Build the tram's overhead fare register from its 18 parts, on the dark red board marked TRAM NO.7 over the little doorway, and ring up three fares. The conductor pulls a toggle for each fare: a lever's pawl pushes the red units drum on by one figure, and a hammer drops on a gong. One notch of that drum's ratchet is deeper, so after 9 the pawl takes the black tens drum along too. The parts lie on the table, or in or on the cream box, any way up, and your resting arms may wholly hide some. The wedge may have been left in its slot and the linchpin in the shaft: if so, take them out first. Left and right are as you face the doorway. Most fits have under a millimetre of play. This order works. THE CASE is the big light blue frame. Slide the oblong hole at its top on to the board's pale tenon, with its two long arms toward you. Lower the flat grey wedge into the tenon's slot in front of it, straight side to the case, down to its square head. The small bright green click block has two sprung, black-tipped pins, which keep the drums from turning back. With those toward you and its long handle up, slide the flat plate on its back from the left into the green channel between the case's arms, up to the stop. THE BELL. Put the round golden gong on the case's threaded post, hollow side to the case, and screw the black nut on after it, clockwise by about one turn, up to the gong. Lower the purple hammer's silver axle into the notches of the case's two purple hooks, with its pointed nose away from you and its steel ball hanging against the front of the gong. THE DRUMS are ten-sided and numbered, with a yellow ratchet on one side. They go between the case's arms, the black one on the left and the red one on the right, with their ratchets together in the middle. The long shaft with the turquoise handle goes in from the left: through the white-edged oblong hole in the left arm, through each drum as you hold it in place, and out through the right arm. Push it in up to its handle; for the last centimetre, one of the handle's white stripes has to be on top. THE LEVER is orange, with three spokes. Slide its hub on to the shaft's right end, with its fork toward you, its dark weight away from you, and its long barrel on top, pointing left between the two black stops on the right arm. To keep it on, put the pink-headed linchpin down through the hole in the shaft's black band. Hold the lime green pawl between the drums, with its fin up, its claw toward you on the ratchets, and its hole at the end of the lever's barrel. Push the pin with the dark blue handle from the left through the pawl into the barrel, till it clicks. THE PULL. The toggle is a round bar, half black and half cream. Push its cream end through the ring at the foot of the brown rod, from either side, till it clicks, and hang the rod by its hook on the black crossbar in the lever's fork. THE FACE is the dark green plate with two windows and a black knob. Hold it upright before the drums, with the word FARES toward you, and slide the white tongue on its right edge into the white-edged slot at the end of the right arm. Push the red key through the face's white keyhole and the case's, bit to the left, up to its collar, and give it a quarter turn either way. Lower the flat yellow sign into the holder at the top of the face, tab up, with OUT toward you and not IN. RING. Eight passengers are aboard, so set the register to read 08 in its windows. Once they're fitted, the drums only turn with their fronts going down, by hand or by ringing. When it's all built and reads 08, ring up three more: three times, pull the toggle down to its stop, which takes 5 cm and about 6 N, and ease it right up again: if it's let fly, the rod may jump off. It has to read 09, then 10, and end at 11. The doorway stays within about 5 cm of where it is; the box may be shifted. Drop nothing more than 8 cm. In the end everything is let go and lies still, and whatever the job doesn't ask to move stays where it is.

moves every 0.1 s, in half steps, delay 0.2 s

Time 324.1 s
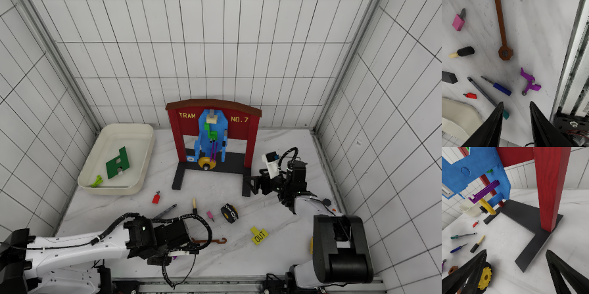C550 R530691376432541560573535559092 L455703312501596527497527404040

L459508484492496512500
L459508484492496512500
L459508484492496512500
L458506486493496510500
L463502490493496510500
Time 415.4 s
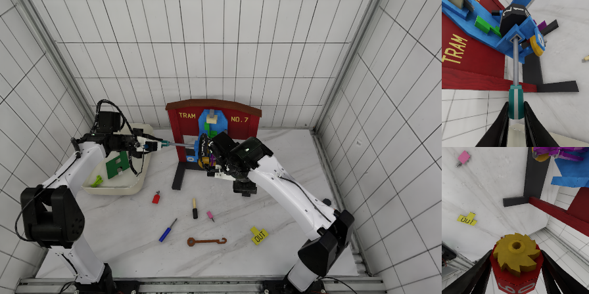C550 R521659356523586545506452588069 L443664394575550543494570429021

R432454514524504519490
R423450514526502520490
R413448515527500522490
R414450518527500522490
R413448521529500523490
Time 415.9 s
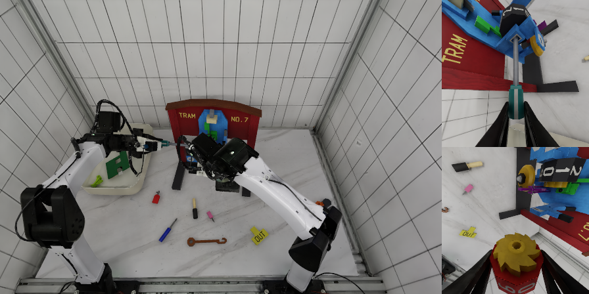C550 R508654355516583554507445583069 L443664394575550543494570429021

R432456550529498514490
R452464576528498510490
R469470581526498505490
R484482581522500504490
R489488570517498505490
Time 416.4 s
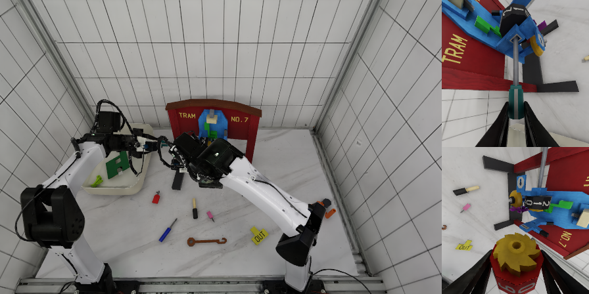C550 R495650359509577563507437577069 L443664394575550543494570429021

R489488555515498506490
R489498549513498506490
R484504541511498505490
R482506541510498507490
R484496535512500510490
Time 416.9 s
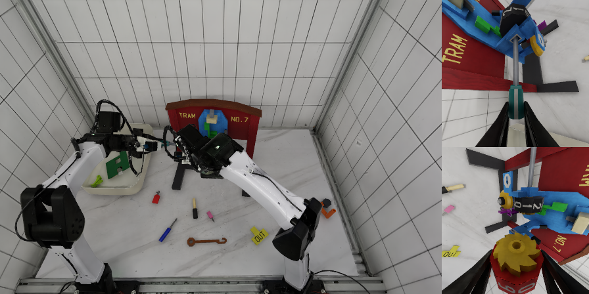C550 R496651368510575566506434575069 L443664394575550543494570429021

R482496534512500510490
R483494533510500509490
R485496533510498509490
R485498533510500509490
R485502533510498509490
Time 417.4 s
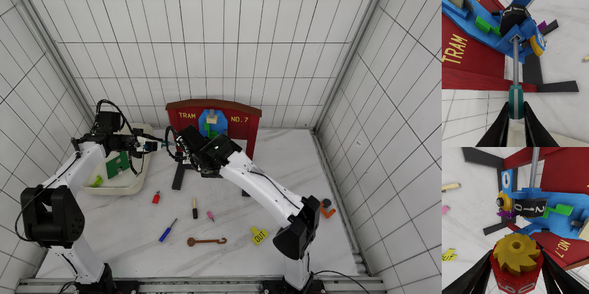C550 R496654371511574566505433574069 L443664394575550543494570429021

R485500531508500508490
R486500529508500508490
R486500529508500508490
R484500529506500508490
R484502527506502508490
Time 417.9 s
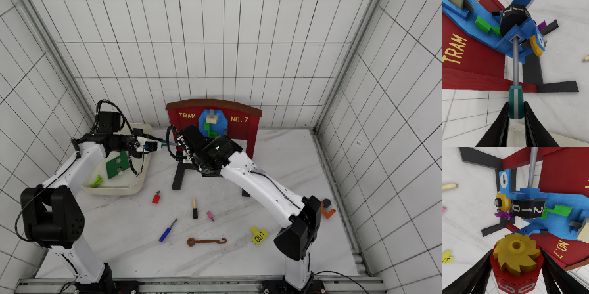C550 R496654371510573567504432573069 L443664394575550543494570429021

R486500527506502510490
R485502525506502508490
R486504521504500507490
R487506515
R491508510
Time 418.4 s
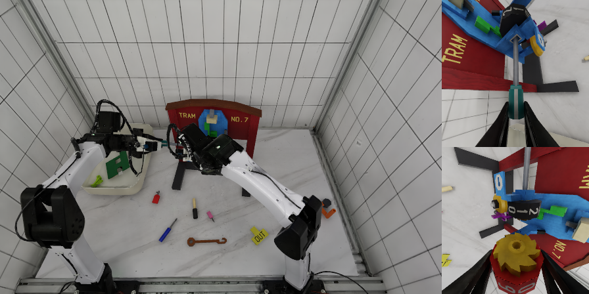C550 R495653373508572569506430571069 L443664394575550543494570429021

R492510508
R492510508
R492510508
R492510508
R492510508
R492510508
R492510508
R492510508
R492510508
R492510508
R489508503
R488506499
R487502496499498502490
R485502494
R485502496
R484504498
R482504497
R482506499
R484508504
R487510509
R488510507
R489512511
R490514514
R491516518
R490520520
R492522523
R492524527
R492524527
R491524525
